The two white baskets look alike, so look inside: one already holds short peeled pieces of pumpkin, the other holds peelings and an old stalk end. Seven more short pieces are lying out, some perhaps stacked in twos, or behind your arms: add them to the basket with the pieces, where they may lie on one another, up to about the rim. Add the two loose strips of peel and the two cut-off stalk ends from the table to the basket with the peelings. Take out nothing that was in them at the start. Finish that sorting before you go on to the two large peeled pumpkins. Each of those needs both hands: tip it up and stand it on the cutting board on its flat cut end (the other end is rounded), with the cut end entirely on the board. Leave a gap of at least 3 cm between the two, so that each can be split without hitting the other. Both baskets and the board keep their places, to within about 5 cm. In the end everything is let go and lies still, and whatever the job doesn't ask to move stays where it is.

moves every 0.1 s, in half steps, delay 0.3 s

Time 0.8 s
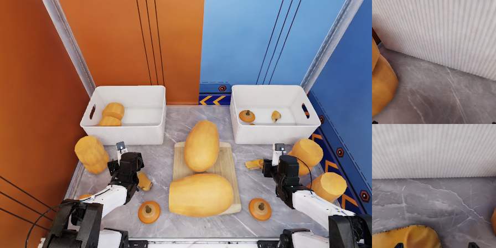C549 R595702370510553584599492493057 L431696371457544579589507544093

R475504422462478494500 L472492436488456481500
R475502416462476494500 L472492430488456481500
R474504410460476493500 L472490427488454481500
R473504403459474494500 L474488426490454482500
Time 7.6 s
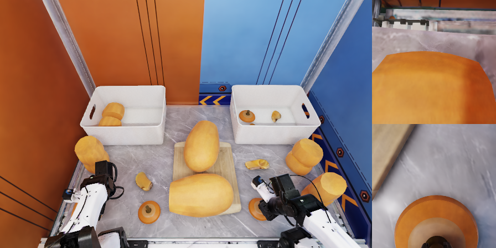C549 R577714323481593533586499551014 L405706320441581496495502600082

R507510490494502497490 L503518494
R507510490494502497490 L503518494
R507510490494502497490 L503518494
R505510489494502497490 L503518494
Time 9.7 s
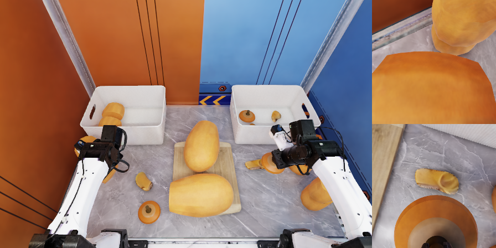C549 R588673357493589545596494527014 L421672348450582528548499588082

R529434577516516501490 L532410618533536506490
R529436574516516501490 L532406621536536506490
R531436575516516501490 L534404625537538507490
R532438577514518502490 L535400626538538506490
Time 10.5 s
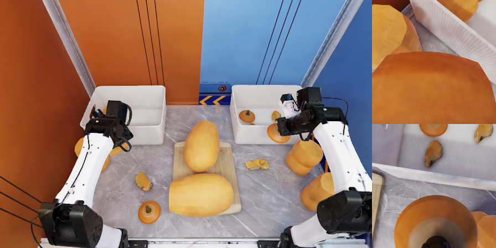C549 R595659382499584554599494512014 L429661371462581544576500565082

R524462547513512501490 L520404601544526503490
R529464551513514501490 L523402607543528504490
R533458572517516502490 L528396625545532504490
R529464557514514502490 L523402610545526501490
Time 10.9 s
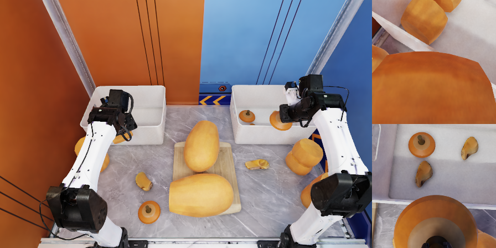C549 R599655392502582557600495505014 L433658382468580551585500553082

R529470551513514501490 L522404605545526501490
R530480556510514501490 L525404608547528503490
R538484574511518502490 L528400628548532504490
R534490557510514501490 L523402612548526501490
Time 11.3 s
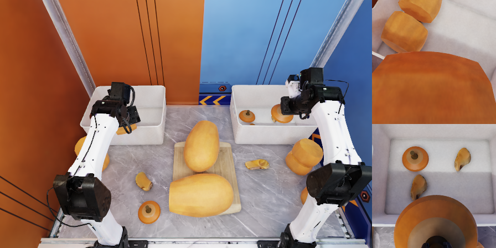C549 R602653401504581559600496498014 L436657392474579556591500541082

R534500548506516503490 L523402610548526501490
R534512543503516503490 L525408611548528501490
R537520554504518504490 L528410625548532501490
R541542555499518504490 L531418636550534500490
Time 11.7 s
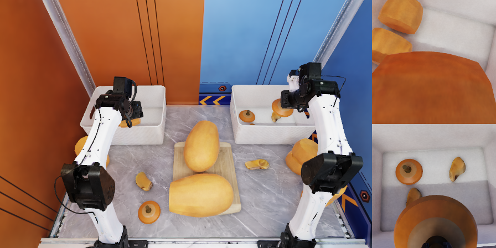C549 R605653410506579560600498493014 L439657401480578559595501531082

R538552547496518504490 L534428639550534500490
R535550538494516503490 L534432636550536500490
R531546529494514503490 L534430633550536500490
R529538527497512503490 L535428632552534500490
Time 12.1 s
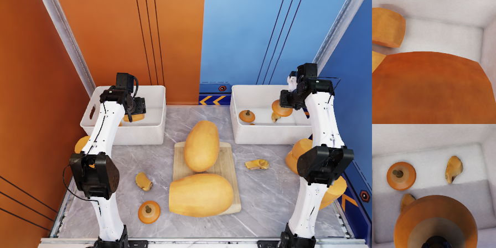C549 R610661417509582556599500485014 L442661412488578561598502517082

R529540525497512503490 L535426632555534500490
R529544525496510502490 L535428629555534497490
R526546525496508502490 L534432628555534497490
R522546523497508500490 L535436626555532497490
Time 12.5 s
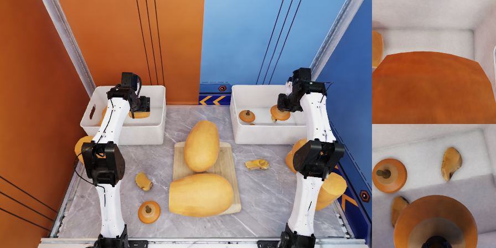C549 R613673421509586550598501479014 L445670425496579561600503503082

R519546521497506500490 L535438623555530497490
R516526518 L530418602554524495490
R516532521501504499490 L534420595552522494490
R516542521499504499490 L538424591551520493490
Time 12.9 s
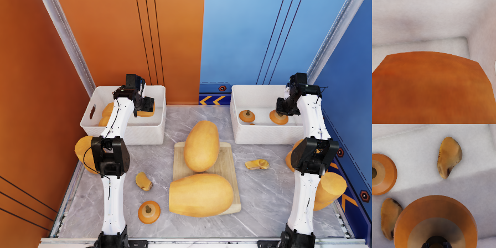C549 R615682423509589544597502476014 L448680436503578562599504491082

R516554521497504500490 L544432599551522493490
R516546518 L544426591551520493490
R515544514499504499490 L541442579545516493490
R516542512499502499490 L539454567539512493490
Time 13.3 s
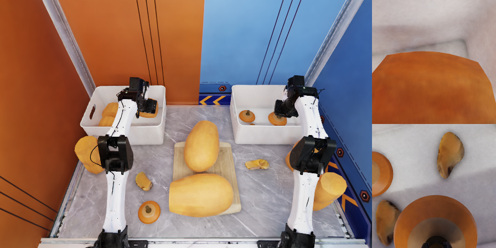C549 R615688424509590542597501476014 L450688442507578562599504484082

R513546512499502499490 L538460568539510493490
R513556509496502499490 L539474569538510492490
R513564507494502500490 L540482565534510490490
R513550507 L537468562535508492490
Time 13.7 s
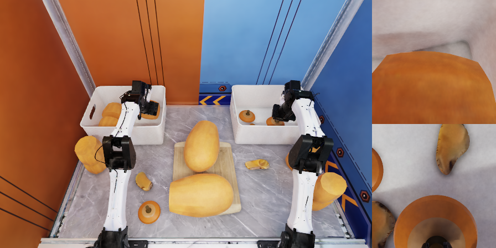C549 R615696424509592538597501475014 L451696446508579561598504482082

R511540505499502499490 L533458553532508492490
R512528508499502499490 L530458544528508493490
R512522508 L530468539522508494490
R512516508 L528468537522506494490
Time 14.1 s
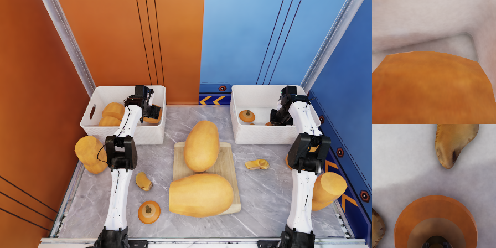C549 R615705423508594533597501475014 L452704447509580560598503481082

R512510508 L528476534520506494490
R512506508 L528482532517506494490
R512502508 L528486529515506495490
R512500508503502497490 L528492526514506494490
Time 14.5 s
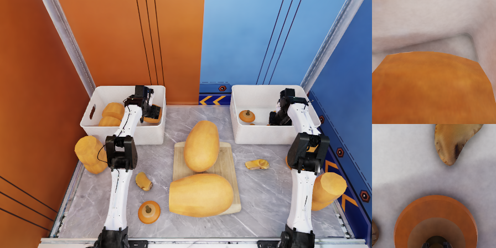C549 R615708423508595531597500475014 L452704447509580560598503481082

R512500508 L528496523511506494490
R510502507 L528502520508506494490
R510502507 L526504519508506494490
R510502507501502499522 L526502519508506494514
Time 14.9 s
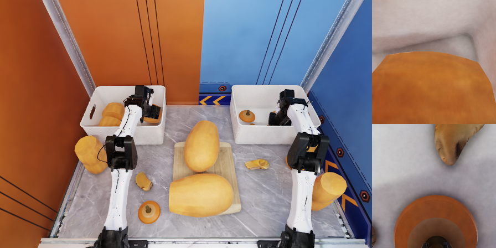C549 R615710423508595531597500475014 L452704447509580560598503481082

R510502507501502499522 L528502520510506495512
R510502507501502499518 L528502520510506495511
R510502507 L526502519508506494500
R510502507 L523504519508506494500
R510502504 L520506516507506496500
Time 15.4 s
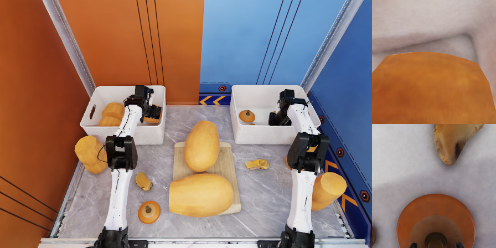C549 R615710423508595531597500475034 L452704447509580560598503481092

R509502503 L516506512504504496500
R507502501 L514502505503504497500
L513500501
L511500500
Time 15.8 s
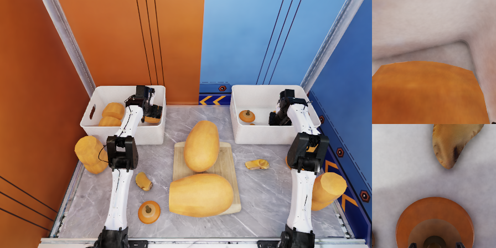C549 R616710424508595531597500474035 L454704449510578562598504480093

L511500500
L511500500
L510500498
L510500498
L510500498
L508500497
L508500497
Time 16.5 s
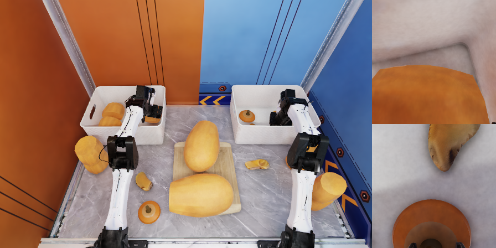C549 R617710424509594532597500474035 L454704450510577563598503480093

L507500496
L507500496
L507500496
L507500496
L507500496
L507500496
L507502496
L506500497
L506500497
L506500497
L506500497
L504500496
L503500497
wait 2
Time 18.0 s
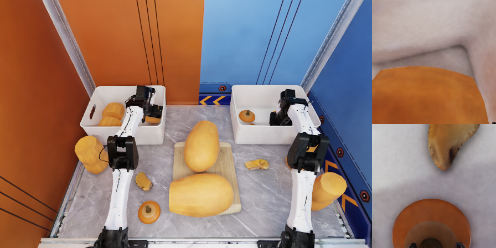C549 R617710424509595531597500474035 L455704450511577563598503479093

hold
hold
hold
R497470494 L497466494503500500500
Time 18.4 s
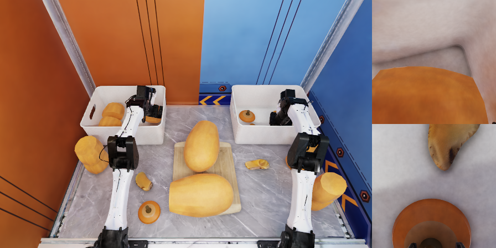C549 R617710424509595531597500474035 L455704450512577563598503479093

R495438487501498499500 L496434493507500498500
R497398489508490497540 L495388485513500498500
R497372492513482495540 L495344479518500498500
R497388492513484495540 L494350489521500498500
R499370480518476495520 L480340481525500499500
R502372460515468495511 L462346470523500499500
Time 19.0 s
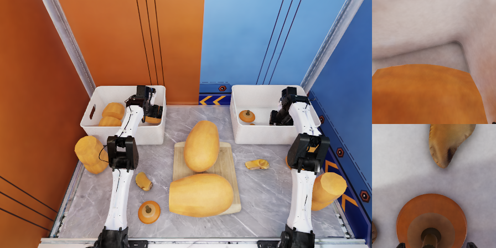C549 R617705423509595531597499475064 L455702447513578561598501478093

R505372442513466498500 L439368454516498501500
R511370436514466500500 L418384450514494502500
R509388429511470502500 L398416445509490505500
R506410423507470504500 L382440444504486507500
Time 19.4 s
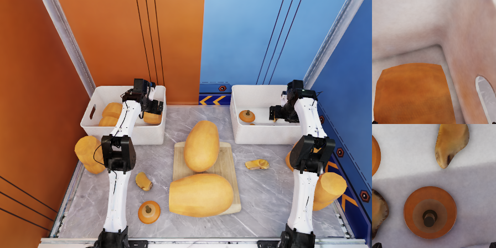C549 R617691421507593536599498486093 L459686441519576562596499473093

R503428421504470504500 L372448446506484508500
R502434416503470503500 L372448443506482508500
R497444439506478503500 L394450461507484510500
R497450436506478503500 L397446461512484511500
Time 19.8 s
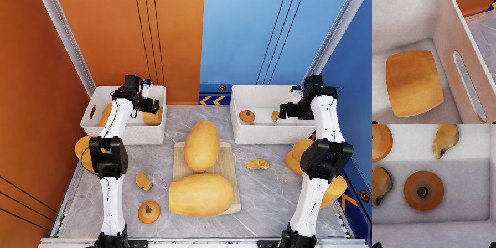C549 R621678411502592540600498498093 L455676431523576561595496469093

R498456429504476501500 L395450454509484511500
R502460416501474501500 L388456439507482510500
R502458436506480500500 L394452458512482511500
R501460435506480500500 L395452454510482512500
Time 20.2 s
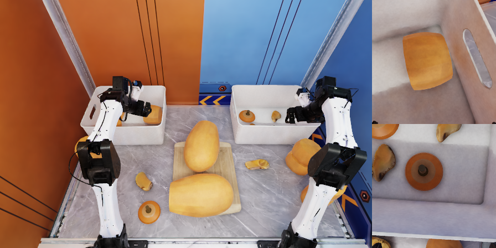C549 R623673401498592538600499507093 L447673422523577559595495469093

R498470426506478500500 L398456448510482512500
R500476412501476501500 L392462434507480512500
R499474434504482501500 L399468447507480512500
R501474438506484500500 L401464448510480512500
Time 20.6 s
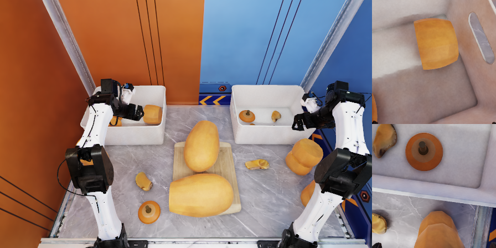C549 R626671390495593536599499515093 L440669414523577559595495471093

R498486432504484501500 L402470441509482514500
R499494419500484503500 L394474428509480514500
R499486439504486501500 L404472448509480514500
R498482449506488500500 L408472444510480515500
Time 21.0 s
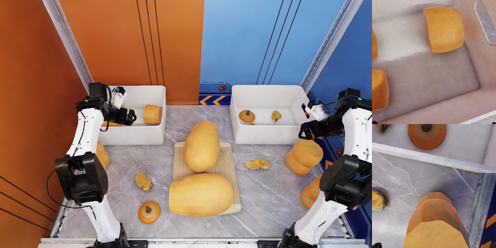C549 R629671379493594533598500521093 L433667404521577560596495473093

R493486452504486501500 L410478438510480515500
R494492445503488503500 L403484423509478514500
R492488456506490503500 L409478445510480515500
R489484473506492503500 L412478445512480517500
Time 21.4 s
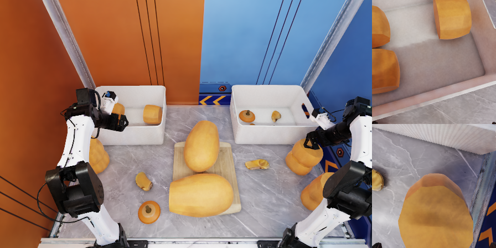C549 R631673370492595530597500525093 L427665395519577561597496476093

R484480488507492501500 L414488436510480515500
R483480492509494503500 L405498420508476515500
R483480492507496504500 L413490441509478517500
R483480492507496504500 L418496447508478515500
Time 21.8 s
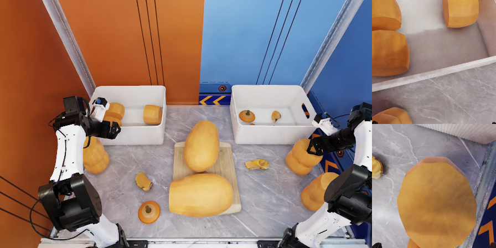C549 R633674365492595529596500527093 L421664387516576563598497479093

R484482493506496503500 L420510447505478513500
R489490495 L416520440502476510500
R494498497 L418516445503476511500
R499504499 L432502464505480513500
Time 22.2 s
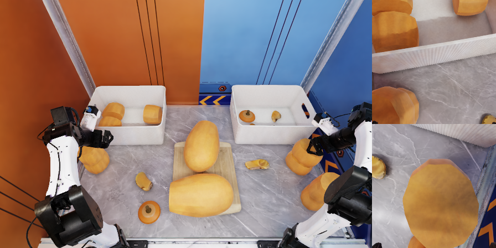C549 R631672365491594531596500529093 L415666376512576564599498483093

R500504500 L441500469506482514500
R500504500 L441500472505482513500
R501504501 L440504468503480514500
R503504500 L437502471503480514500
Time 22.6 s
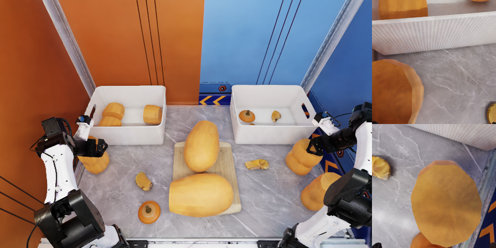C549 R630670364490594533595500530093 L410670369510577563599496488093

L441500472503482514500
L441500475503482514500
L443500474503482514500
L443500474502482513500
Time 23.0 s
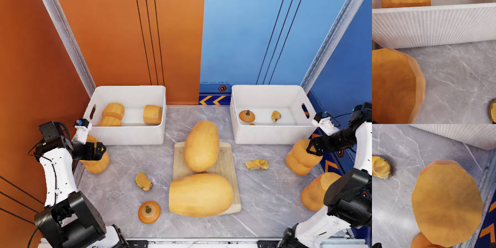C549 R630671364489594532595500530093 L408672366510577563599496490093

L445498476502482513500
L448496482503482514500
L453496483503484514500
L453494483503484514500
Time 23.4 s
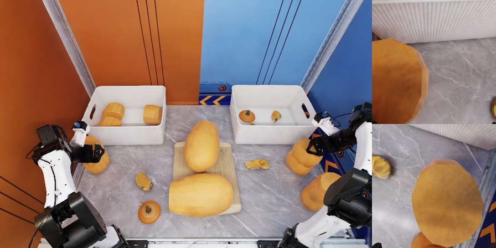C549 R630671364489594532595501530093 L406673365509577563600496492093

L451492485505484513500
L451490485505484513500
L459492489502486513500
L473496494499492510500
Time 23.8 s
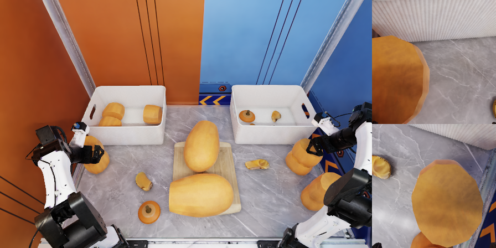C549 R630671364489594532595501530093 L406673364509578562600495492093

L484502496499494507500
L490504496
L494502497
hold
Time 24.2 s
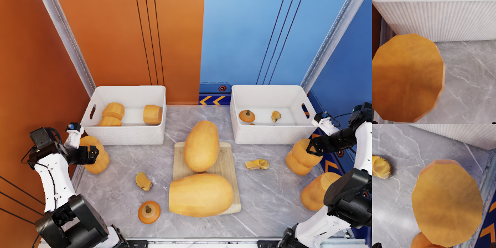C549 R630671364489594532595501530093 L401672363501576565600500497093

hold
hold
hold
hold
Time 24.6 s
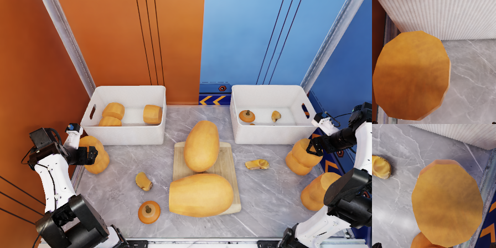C549 R630671364489594532595501530093 L400673362499577564600502499093

R507508504501496499500 L490504505501506499500
R514518505501490499500 L482508508501512499500
R517526511501486499500 L478512512501514499500
R518528516503486500500 L478516518500518497500
R513532518504492498500 L482516519501518499500
R509534517506498500500 L482512519501518499500
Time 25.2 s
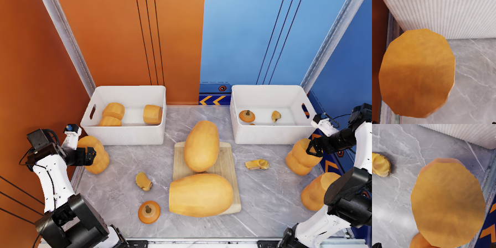C549 R631673364488594531595501533093 L398673362499577564600503498093

R499534521506498500500 L491514522503520497500
R492532526506498500500 L494512527503522497500
R492532529507498498500 L498512523501516496500
R491538530506498500500 L496508519501510496500
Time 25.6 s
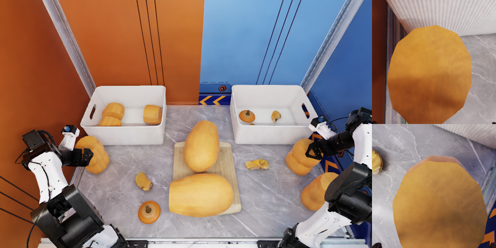C549 R633680365487595529593501536093 L394676363502577563600503493093

R492540529 L501514523503506497500
R491540524 L504520531503506497500
R491526519 L508532538503506497500
R492510514 L512542536500504494500
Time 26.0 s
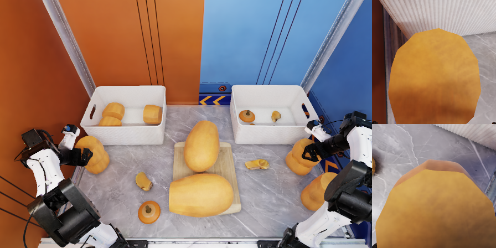C549 R632686367488595530593500538093 L393678365505577563599503488093

R493500510 L515546533498504493500
R493498507 L514540526497502492500
R492498506 L509536522498502493500
R492498506 L512534519497502494500
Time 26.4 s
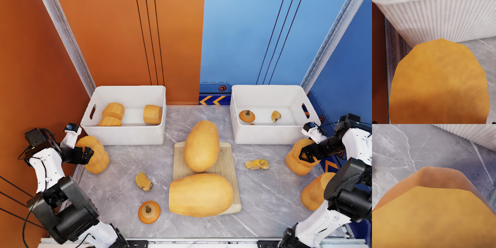C549 R632690369488595530593499538094 L393680369505576565599505486093

R492498506 L513536518496502493500
R493498504 L515538517496502493500
R494498503 L513538515496502493500
R494500503 L513536512494500495500
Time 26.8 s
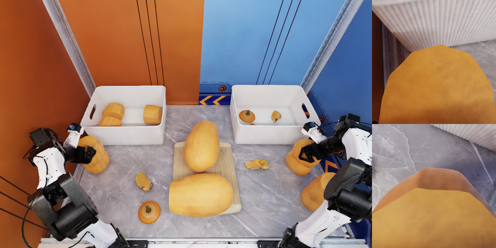C549 R632690369488595530593499537094 L393682371506575565599504486093

R496500502 L512530511494502495500
R496500502 L510526510494502495500
R496500502 L507526507494502495500
L507524507494500495500
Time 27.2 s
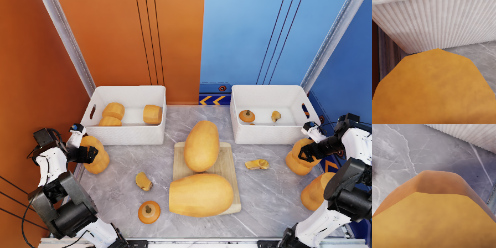C549 R632690370488594531593499537094 L394685373507575565599504486093

L509522505494500495500
L509522505494502495500
L507520504496502496500
L504512501
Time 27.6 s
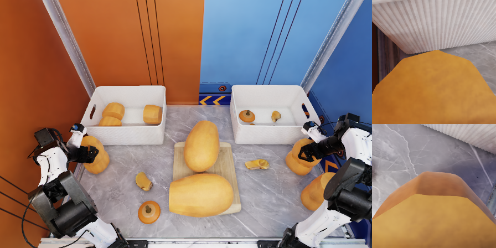C549 R632690370488594531593499537094 L394685373507575565599504486093

hold
hold
hold
R496500499499500501465
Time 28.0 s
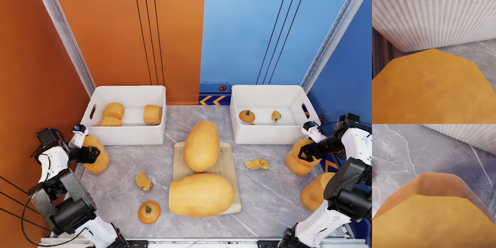C549 R632690370488594532593499537094 L395688374508577564599501485093

R496500499499500501465
R492470500503500503471
R489440503507500504470
R487428505510500504470
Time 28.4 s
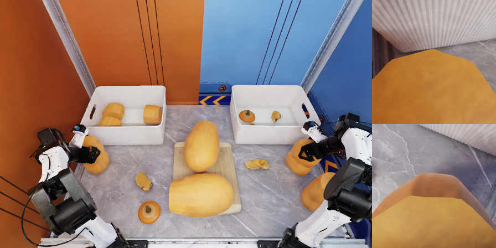C549 R632690370488594532593499537089 L395688374508577563599501485093

R475406509511502500490
R474390516517506494490
R478390521518508490490
R465400520518508490490
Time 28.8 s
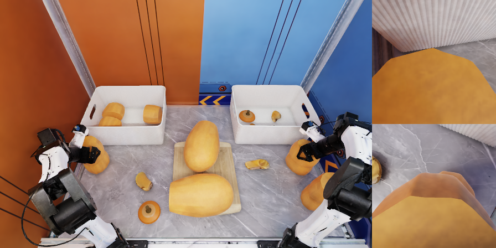C549 R628688368483595527592506538089 L395688374509577563599501485093

R454408514518508490490
R442410512518508490490
R466412512522508488490
R468410511525510488490
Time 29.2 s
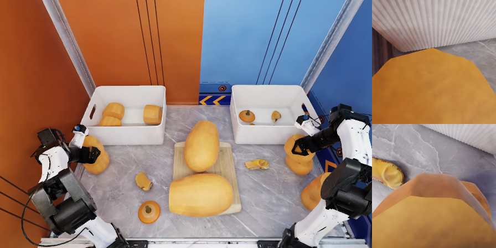C549 R619682371480595525592509539089 L395688374509577563599501485093

R465410514525510488490
R452410519526510486490
R465416517528508488490
R462414517528508491490
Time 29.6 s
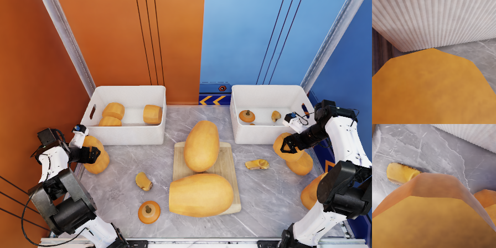C549 R608679370478595521590512541089 L395688374509577563599501485093

R462414517528508491490
R451412520528508491490
R464416521529508492490
R461414521531508493490
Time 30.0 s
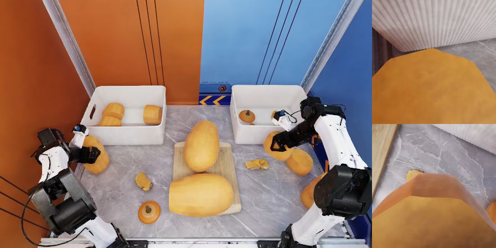C549 R596677370478596520590512542089 L395688374509577563599501485093

R460414520532510495490
R450410521534510496490
R464412524534508496490
R461410524535508497490 L500498500500500500465
